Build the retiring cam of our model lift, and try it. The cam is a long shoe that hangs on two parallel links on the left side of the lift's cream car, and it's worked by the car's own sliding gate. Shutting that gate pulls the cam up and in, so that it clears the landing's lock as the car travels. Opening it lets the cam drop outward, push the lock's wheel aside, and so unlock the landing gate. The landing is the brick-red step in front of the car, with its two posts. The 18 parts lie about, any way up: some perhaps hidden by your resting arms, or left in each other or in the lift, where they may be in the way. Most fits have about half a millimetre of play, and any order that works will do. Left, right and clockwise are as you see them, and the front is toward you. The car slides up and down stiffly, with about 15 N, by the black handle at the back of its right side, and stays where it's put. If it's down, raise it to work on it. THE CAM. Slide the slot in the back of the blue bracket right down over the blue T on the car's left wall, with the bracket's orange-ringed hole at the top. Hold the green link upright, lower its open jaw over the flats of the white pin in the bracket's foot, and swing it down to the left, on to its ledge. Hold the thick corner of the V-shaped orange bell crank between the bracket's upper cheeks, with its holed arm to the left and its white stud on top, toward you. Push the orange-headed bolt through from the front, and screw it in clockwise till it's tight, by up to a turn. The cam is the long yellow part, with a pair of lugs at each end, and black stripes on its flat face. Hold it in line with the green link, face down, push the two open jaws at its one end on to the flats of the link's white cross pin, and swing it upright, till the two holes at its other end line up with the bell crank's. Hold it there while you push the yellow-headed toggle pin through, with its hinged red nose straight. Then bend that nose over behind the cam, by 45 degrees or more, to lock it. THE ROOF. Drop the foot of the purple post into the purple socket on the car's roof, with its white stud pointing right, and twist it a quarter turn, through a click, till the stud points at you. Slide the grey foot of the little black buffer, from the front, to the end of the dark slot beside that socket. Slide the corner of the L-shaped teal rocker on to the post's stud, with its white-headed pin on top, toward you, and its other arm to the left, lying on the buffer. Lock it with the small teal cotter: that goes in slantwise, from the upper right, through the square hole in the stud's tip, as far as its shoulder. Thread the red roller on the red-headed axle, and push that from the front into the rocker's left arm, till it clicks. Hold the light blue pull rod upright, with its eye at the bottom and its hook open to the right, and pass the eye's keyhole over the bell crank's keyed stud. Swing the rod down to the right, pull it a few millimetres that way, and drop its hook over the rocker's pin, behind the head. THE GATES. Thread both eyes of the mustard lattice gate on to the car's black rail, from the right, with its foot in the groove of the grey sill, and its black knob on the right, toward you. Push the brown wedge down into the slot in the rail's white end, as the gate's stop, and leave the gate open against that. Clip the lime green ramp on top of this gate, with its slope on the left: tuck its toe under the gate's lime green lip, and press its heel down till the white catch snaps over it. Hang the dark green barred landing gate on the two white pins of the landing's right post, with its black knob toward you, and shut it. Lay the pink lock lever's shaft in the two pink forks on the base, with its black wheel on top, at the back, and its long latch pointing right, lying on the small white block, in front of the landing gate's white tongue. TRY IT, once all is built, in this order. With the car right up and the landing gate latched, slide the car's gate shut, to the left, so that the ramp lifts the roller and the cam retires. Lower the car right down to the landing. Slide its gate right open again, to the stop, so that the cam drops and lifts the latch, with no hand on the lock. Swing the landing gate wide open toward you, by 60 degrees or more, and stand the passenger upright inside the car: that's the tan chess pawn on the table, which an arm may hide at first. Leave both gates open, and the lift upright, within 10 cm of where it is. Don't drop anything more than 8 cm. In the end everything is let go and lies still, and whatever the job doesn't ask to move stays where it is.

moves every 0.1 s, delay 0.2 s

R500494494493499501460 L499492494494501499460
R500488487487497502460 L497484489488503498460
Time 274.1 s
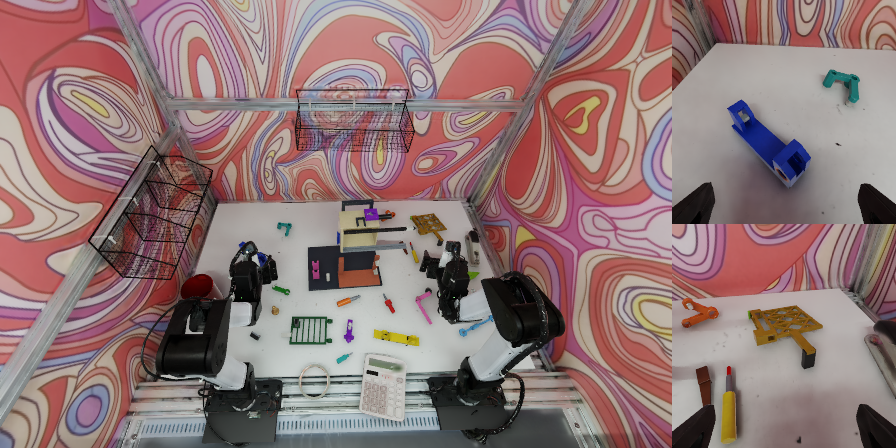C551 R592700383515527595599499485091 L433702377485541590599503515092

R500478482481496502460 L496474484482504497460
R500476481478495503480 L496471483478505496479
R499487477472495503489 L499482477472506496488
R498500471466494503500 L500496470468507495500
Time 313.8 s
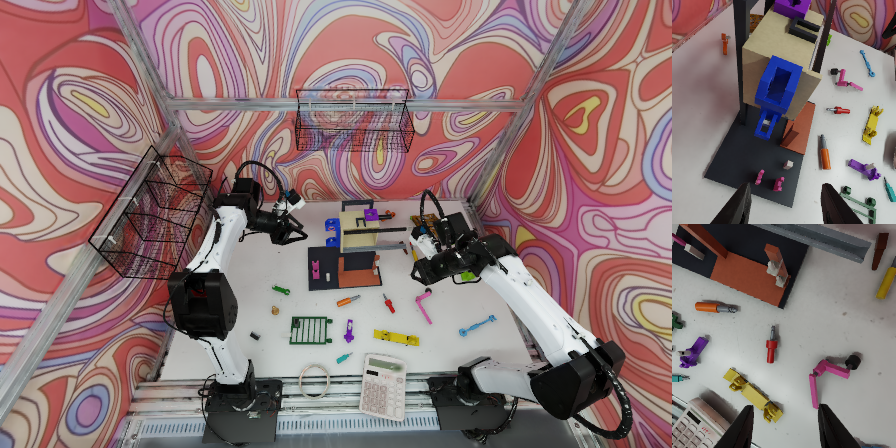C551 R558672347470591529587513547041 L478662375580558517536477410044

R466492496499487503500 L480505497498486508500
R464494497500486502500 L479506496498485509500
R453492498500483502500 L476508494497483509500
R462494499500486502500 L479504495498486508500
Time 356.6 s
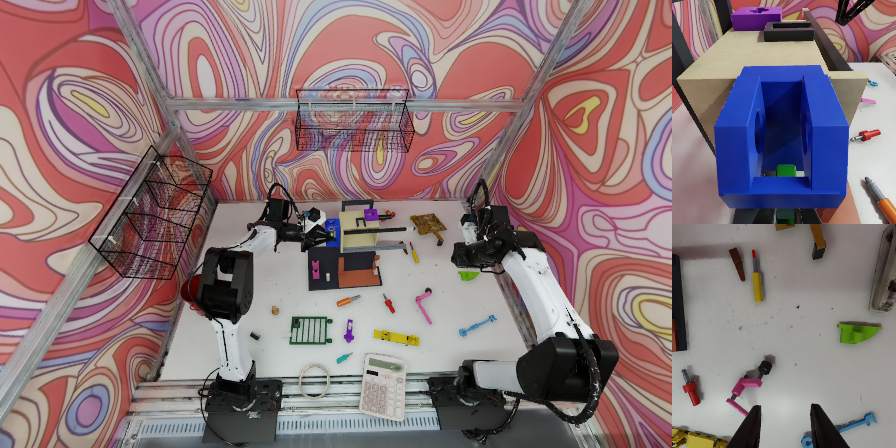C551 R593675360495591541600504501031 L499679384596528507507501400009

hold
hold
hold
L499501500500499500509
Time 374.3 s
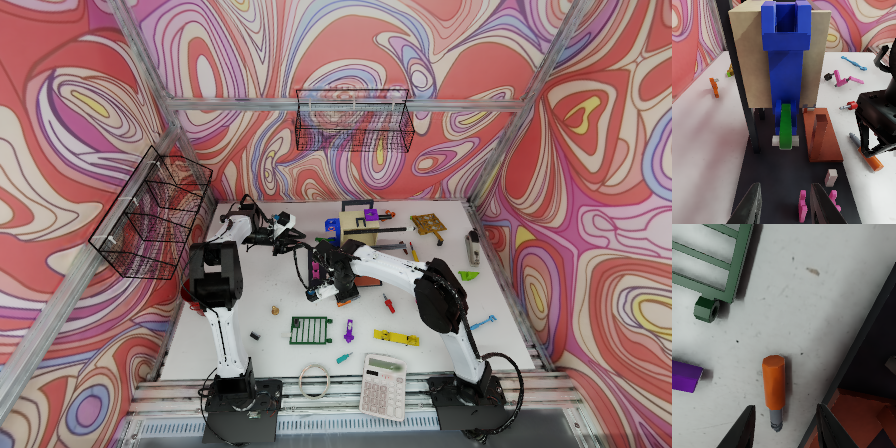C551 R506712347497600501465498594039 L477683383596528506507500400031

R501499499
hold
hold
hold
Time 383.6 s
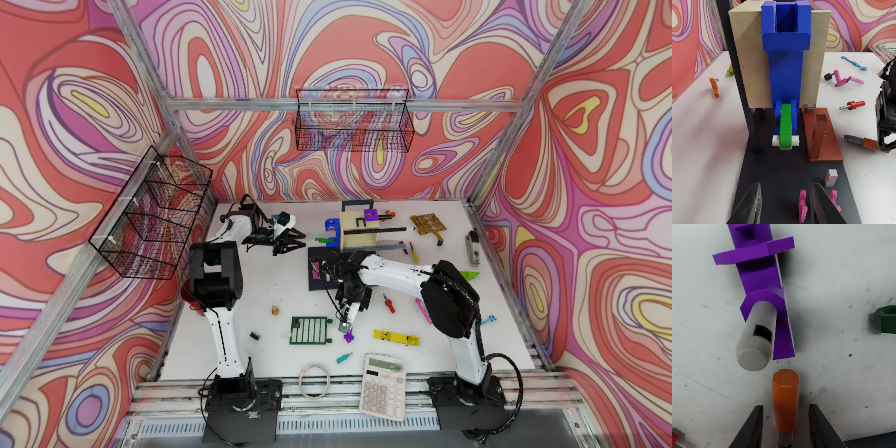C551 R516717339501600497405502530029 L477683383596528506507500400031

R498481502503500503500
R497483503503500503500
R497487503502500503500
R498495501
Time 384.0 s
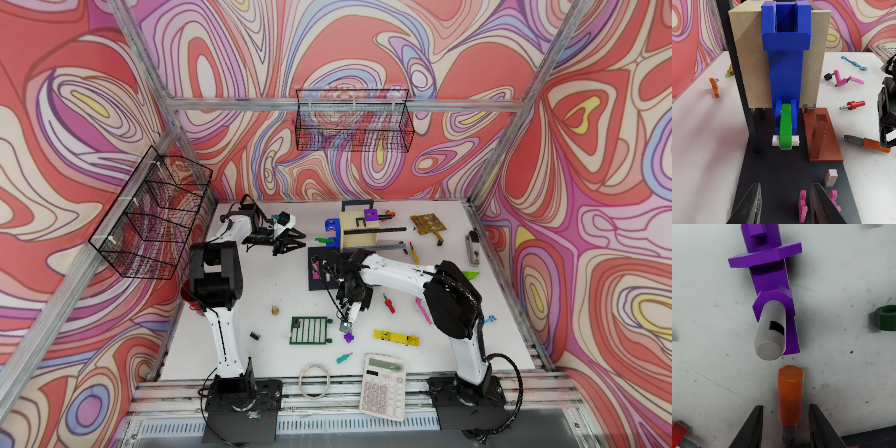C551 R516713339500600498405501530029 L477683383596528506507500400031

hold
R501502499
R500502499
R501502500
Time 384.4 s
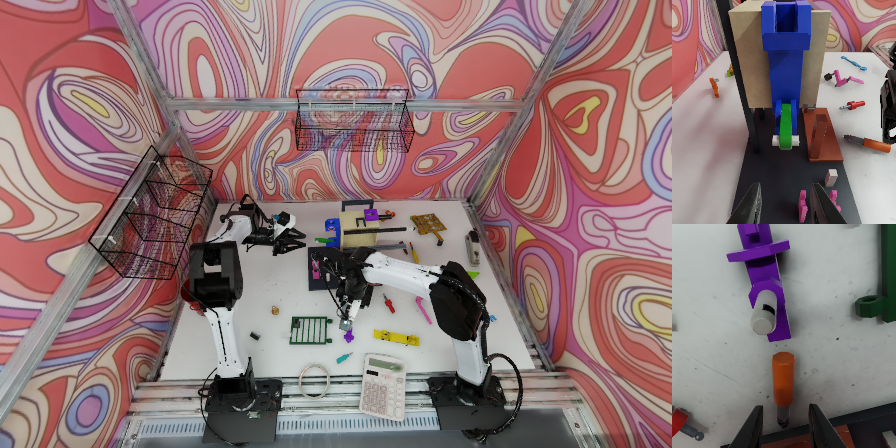C551 R515712340498600499404499530029 L477683383596528506507500400031

R501502500
R500502499
R500502499
R501502500
R500502500
R500502499
R500495504500504504500
R500487508501509508500
R499478513502514514500
R499468518504518518500
R497463522505520521500
R495462523505520522500
R495462523504520522500
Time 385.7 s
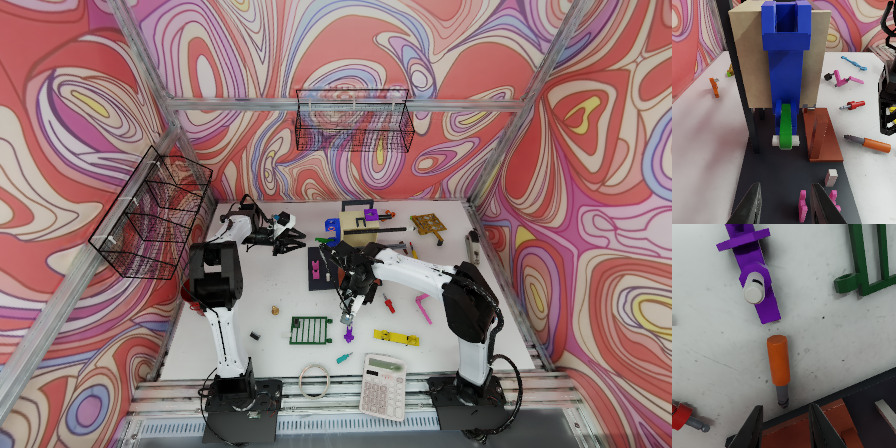C551 R516704344485599503410485541029 L477683383596528506507500400031

R496462524504520522500
R497459525505520523500
R497456527506520524500
R498452529506519524500
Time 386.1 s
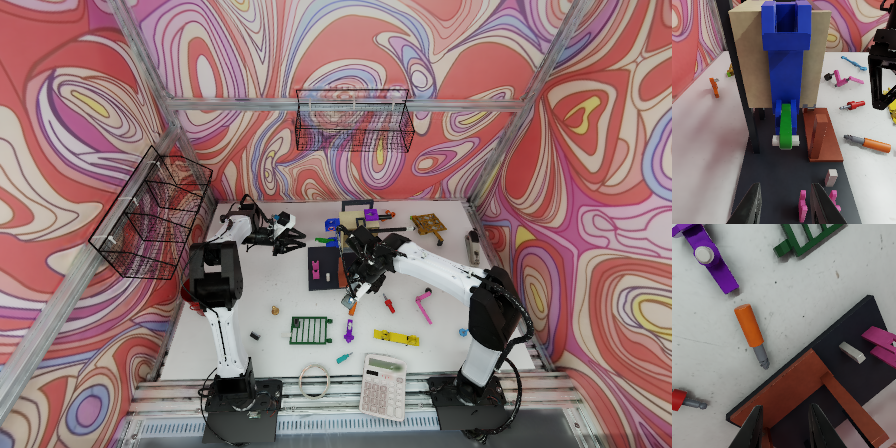C551 R517693350468594512424467556029 L477683383596528506507500400031

R499449531507519524500
R501450531507518523500
R502449530507517523500
R502450528507516522500
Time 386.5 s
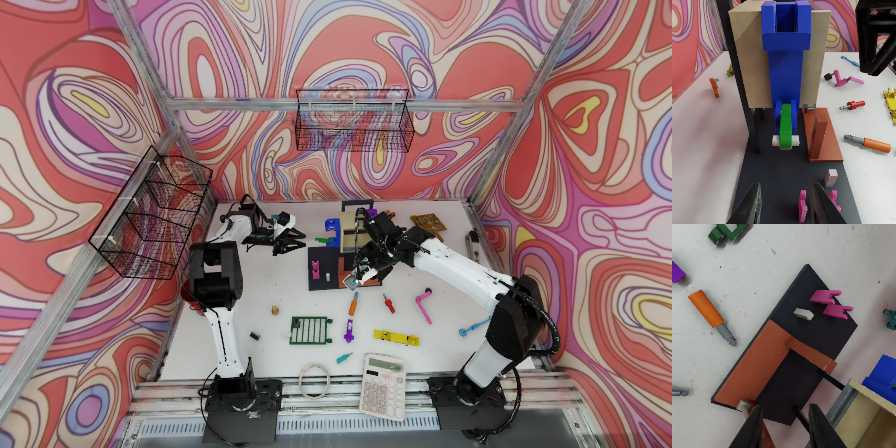C551 R519680358454585525443450566029 L477683383596528506507500400031

R503451527508515521500
R503452527508514520500
R505451527508513519500
R508448529509514520500
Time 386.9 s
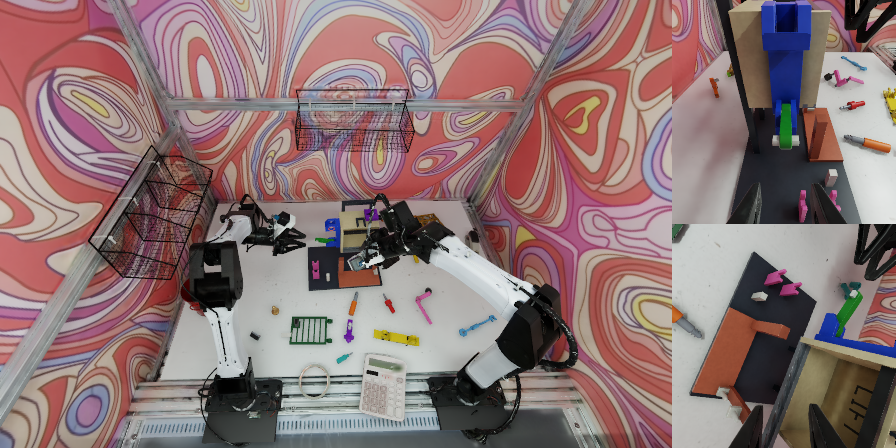C551 R522669365446576536462440570029 L477683383596528506507500400031

R510444530510514521500
R514436533512516522500
R518431535512517524500
R523431537512518525500
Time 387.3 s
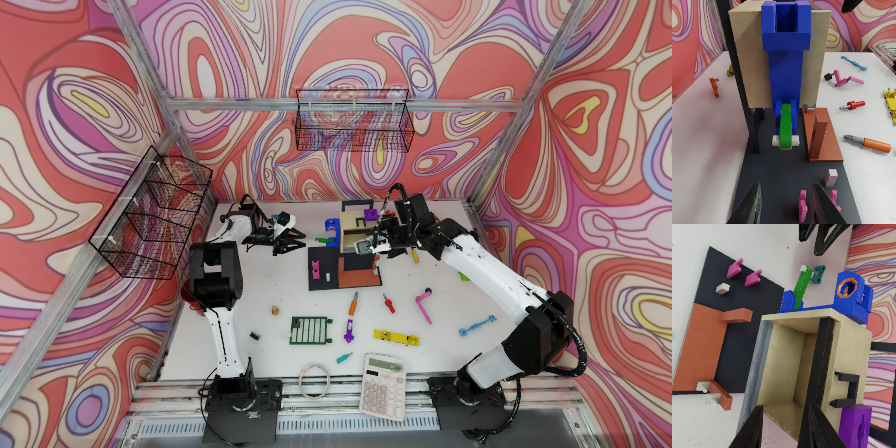C551 R527661372443567547480433572029 L477683383596528506507500400031

R528433538512519525500
R530442537510519524500
R529449535510518522500
R524455529509514520500
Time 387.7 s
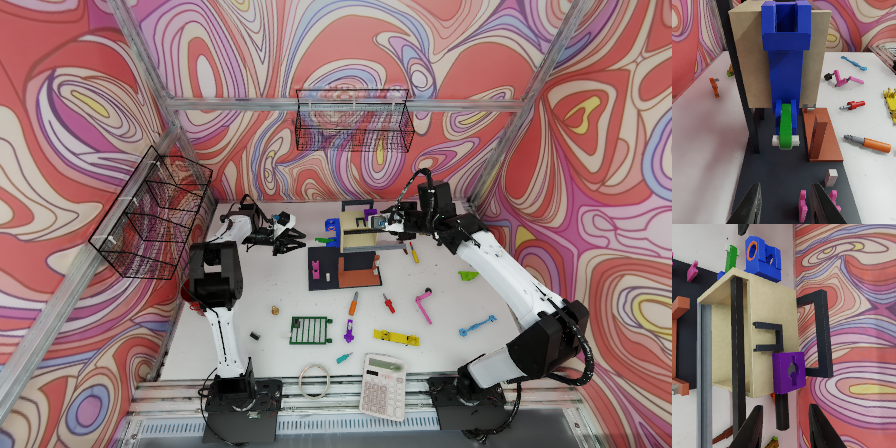C551 R537648382443554562507428569029 L477683383596528506507500400031

R525463529507514519500
R528471531506514518500
R527476531505514517500
R527488532503513516500
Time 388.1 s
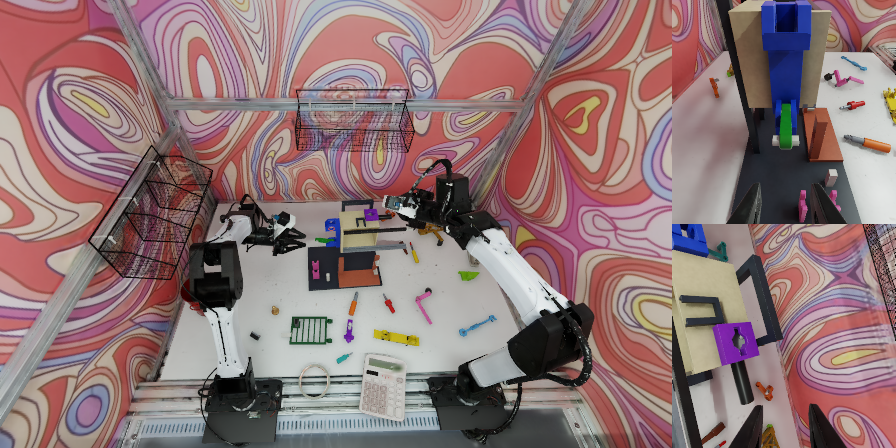C551 R545643389446547570525429566029 L477683383596528506507500400031

R525501532501512516500
R527513535498512515500
R519513528498509512500
R517516527498508511500
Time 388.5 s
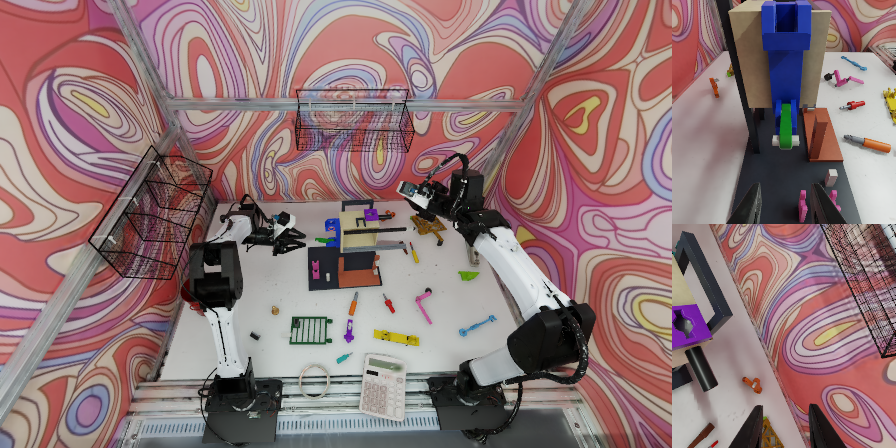C551 R556643397452541578544434561029 L477683383596528506507500400031

R517517525499508511500
R521523528498509512500
R518520526498508510500
R517523525498508511500
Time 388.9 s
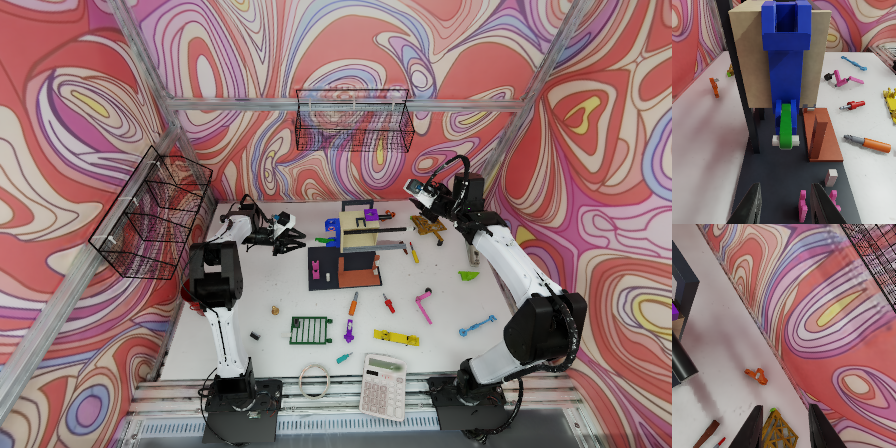C551 R562650402456542579554442561029 L477683383596528506507500400031

R515524523498508511500
R517530524498508512500
R514524522499507510500
R513525522499507510500
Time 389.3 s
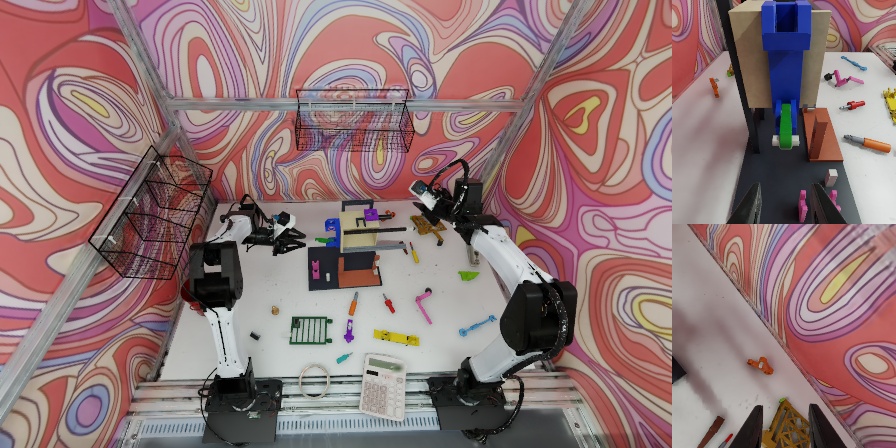C551 R568660407459545579562451561029 L477683383596528506507500400031

R511525521499507510500
R513531523499507511500
R512527520499506510500
R510530520500506510500
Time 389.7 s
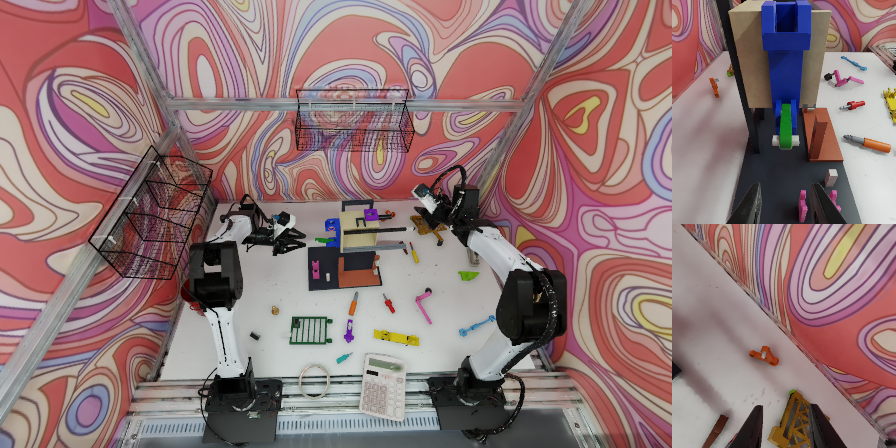C551 R571670410460547579569459559029 L477683383596528506507500400031

R506529520501506511500
R505534522501506512500
R505527519501506510500
R502527521503506511500
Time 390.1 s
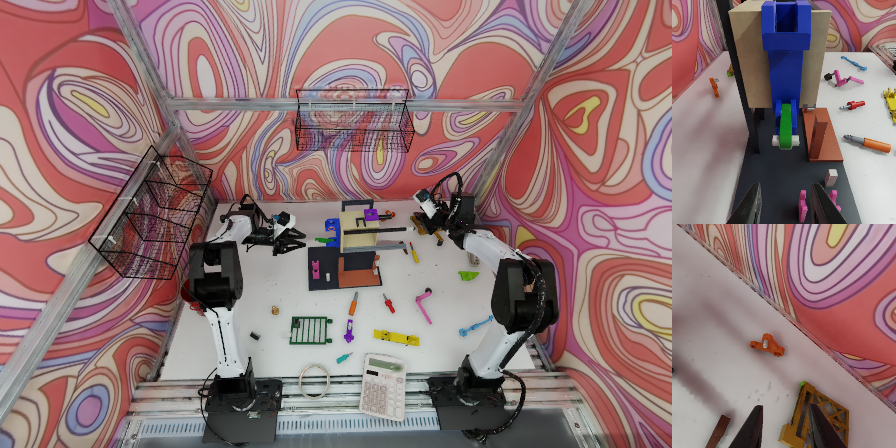C551 R574682414461549578575468558029 L477683383596528506507500400031

R498525523505505513500
R496531526506506514500
R496525521505505512500
R490521522507504513500
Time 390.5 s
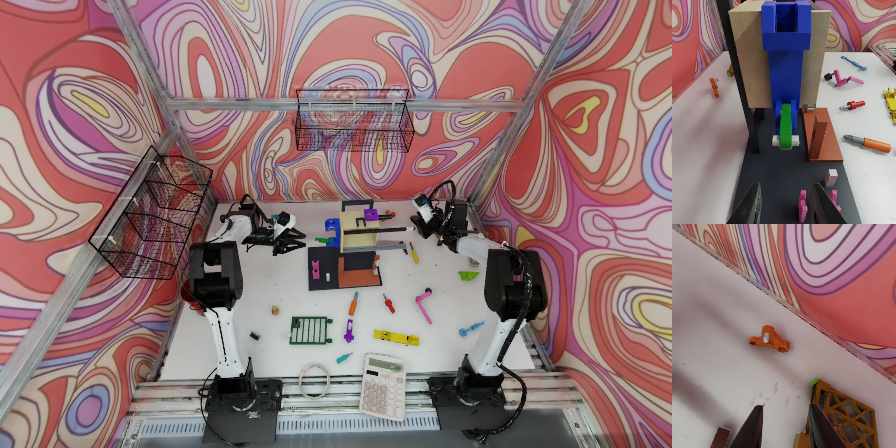C551 R574694418460548579580477555029 L477683383596528506507500400031

R486512524511503514500
R481512525512502514500
R478511521511501513500
R479503518512501512500
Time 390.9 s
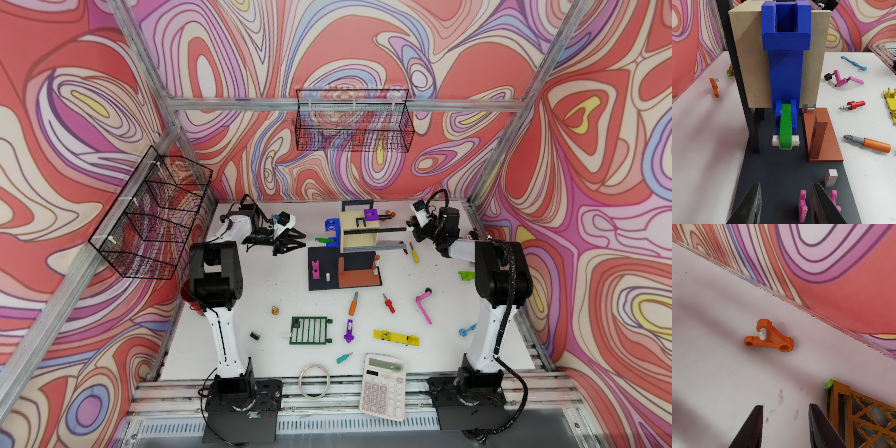C551 R572703422459544580584484551029 L477683383596528506507500400031

R483495517513501511500
R486491516512501510500
R490493514510501508500
R492495512509501506500
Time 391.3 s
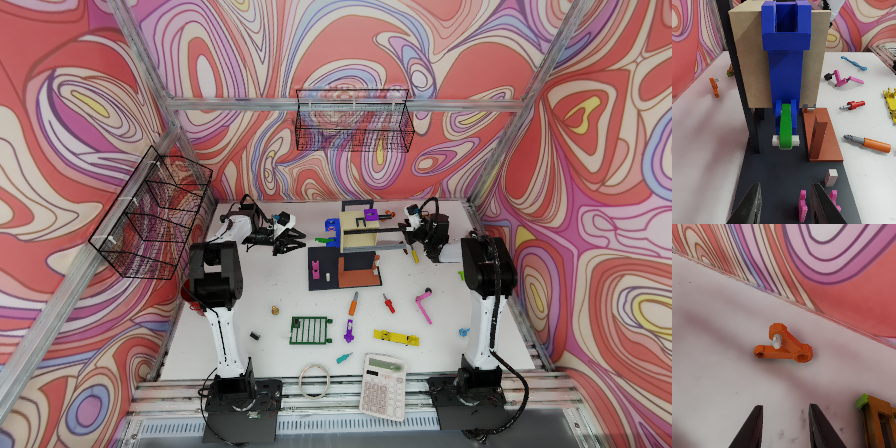C551 R566709425456536582586490550029 L477683383596528506507500400031

R493496512509500505500
R493497511509500505500
R492498510508500505500
R493497509507500505500
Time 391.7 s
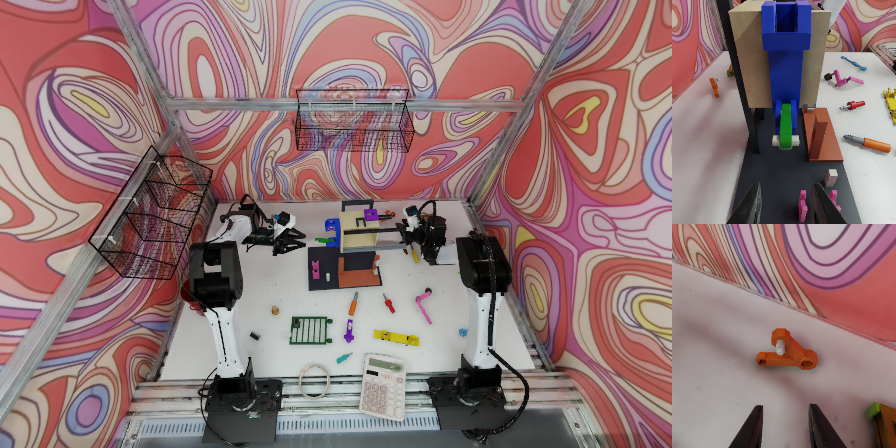C551 R565710426455533583586491550029 L477683383596528506507500400031

R493494508507500504500
R495491508507500503500
R496491508507500503500
R496492508506500503500
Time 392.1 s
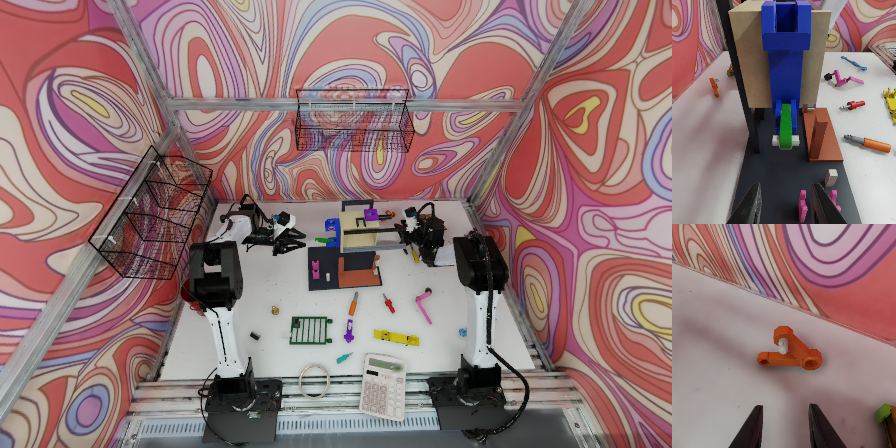C551 R564711426455531584586492550029 L477683383596528506507500400031

R496492507506500503500
R497494505505500502500
R498495503504500501500
R499495503503500501500
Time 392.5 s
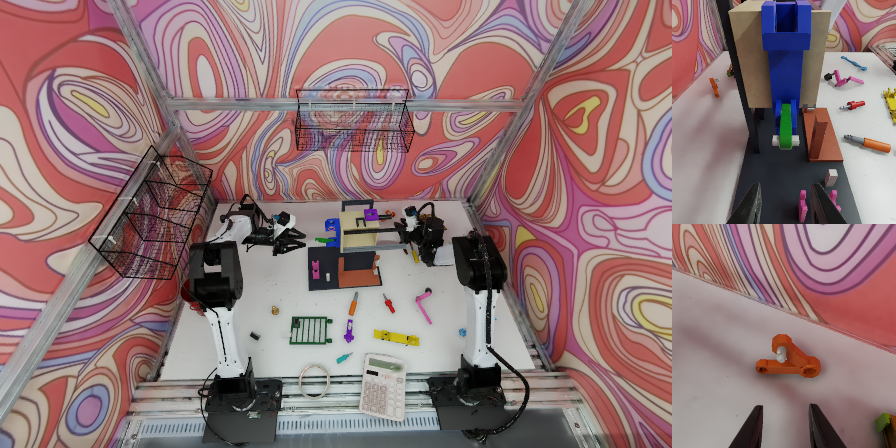C551 R564711428454528584586492550029 L477683383596528506507500400031

R500497502
hold
hold
R501502499
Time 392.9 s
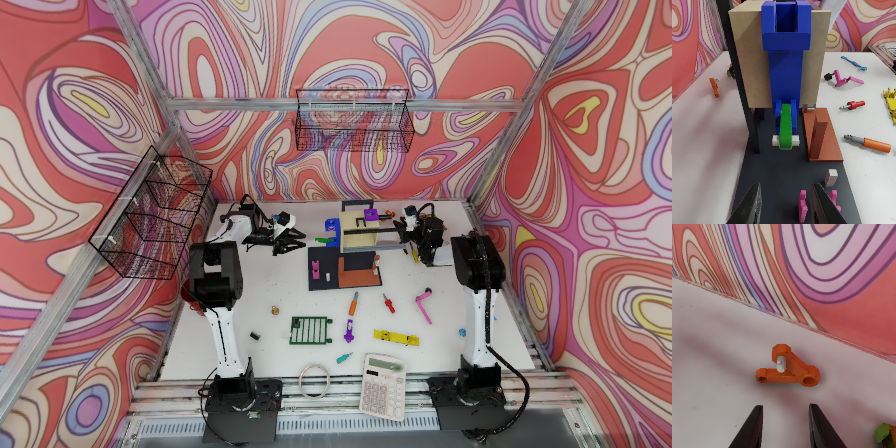C551 R563709429454524585587491549029 L477683383596528506507500400031

R500502499
R500502499
R501502499
R501502499
R500502499
R500502499
R500502499
R495503506
R491504512
R491504513
R491504513
R493504512
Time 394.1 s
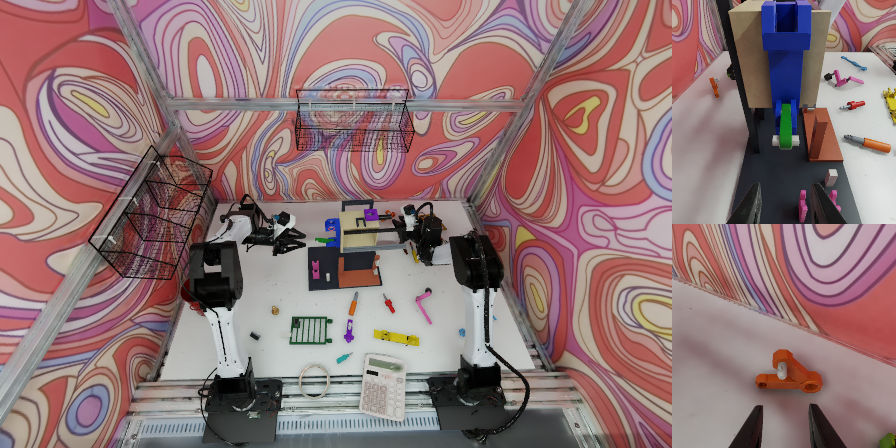C551 R561710431453524585586491551029 L477683383596528506507500400031

R495503513
R496504511
R497504510
R498504509
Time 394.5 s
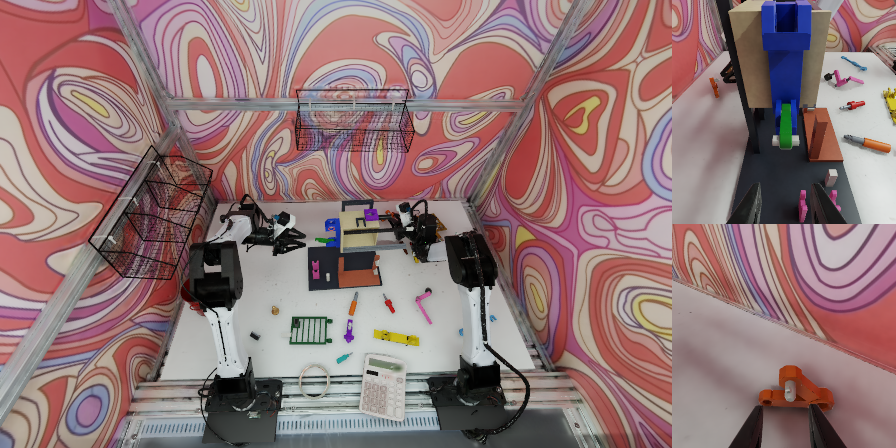C551 R558710434452524584585491551029 L477683383596528506507500400031

R498504509
R498504509
R498504509
R499503506
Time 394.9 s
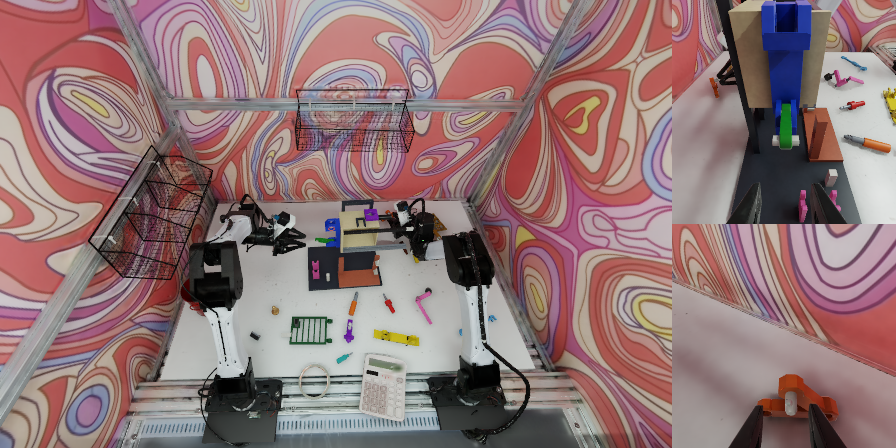C551 R557711436452524584585491551029 L477683383596528506507500400031

R500502504
R501501503
R501500503
R501500503
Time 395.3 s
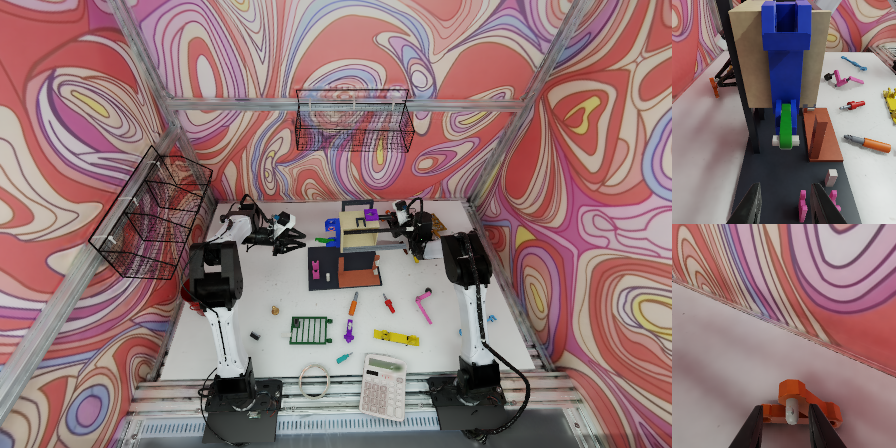C551 R556712437452525584586492551029 L477683383596528506507500400031

R501500503
R501500503
hold
hold
hold
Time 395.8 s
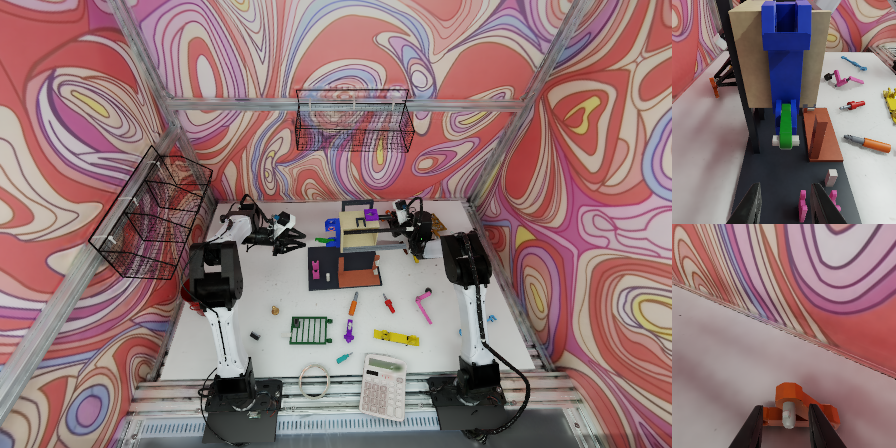C551 R557712438453525585586491550029 L477683383596528506507500400031

hold
hold
hold
R500500500500500501471
R500500500500500501471
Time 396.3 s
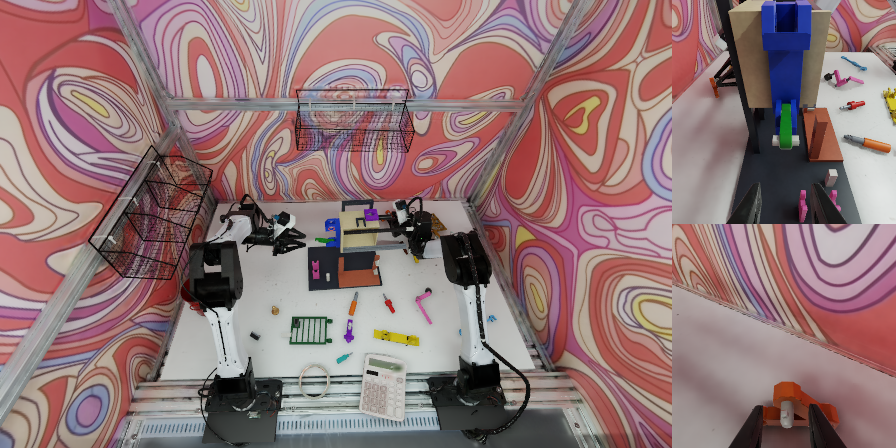C551 R557712438454525585586492550029 L477683383596528506507500400031

R500500500500500501490
R500500499500500500494
R500500500500500500494
R500500500500500500494
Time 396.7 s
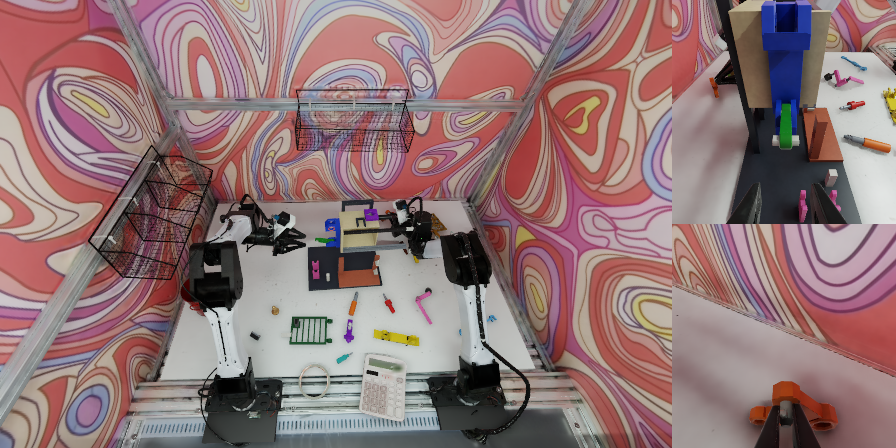C551 R557712438454525585587492549007 L477683383596528506507500400031

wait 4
R500488499
R500477499
R507467491500501500494
R513456483500502500493
R515454482501503500493
R519448479504504500493
R522449476505505500493
R528453469504505500493
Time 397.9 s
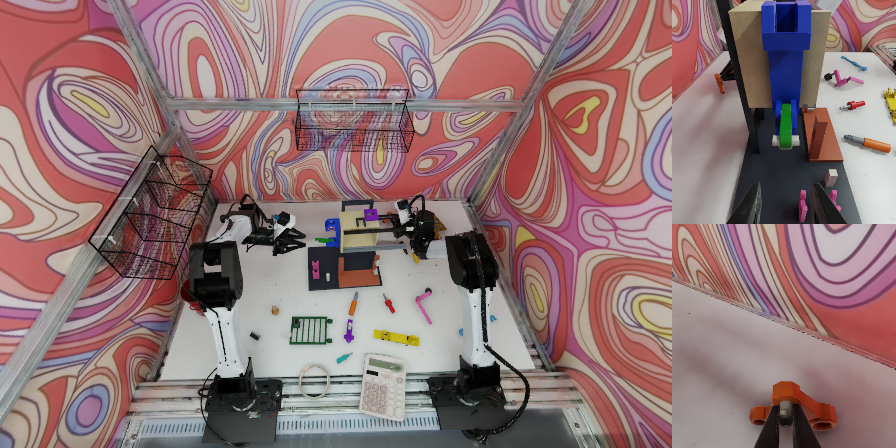C551 R558706433454528584587494549008 L477683383596528506507500400031

R524459478505505500493
R523460477506505500493
R522462472505505500493
R524462463505505500493
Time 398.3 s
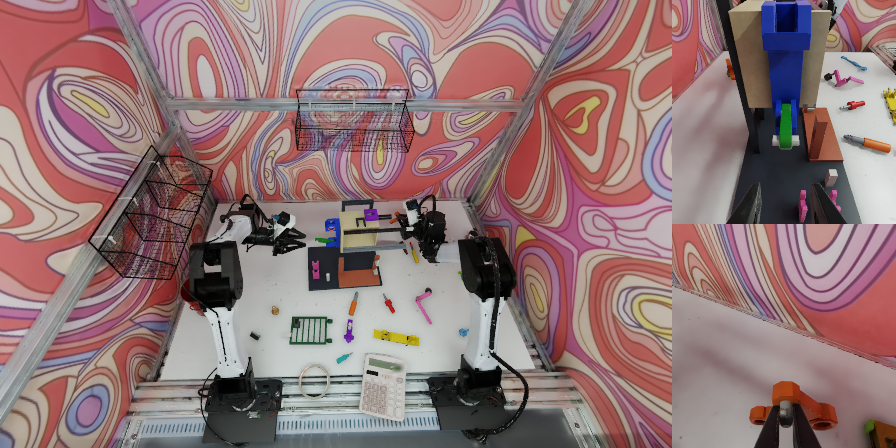C551 R564699425459529586589494545008 L477683383596528506507500400031

R519460475507504500493
R520460475507504500493
R520465470507504500493
R522469459505505500493
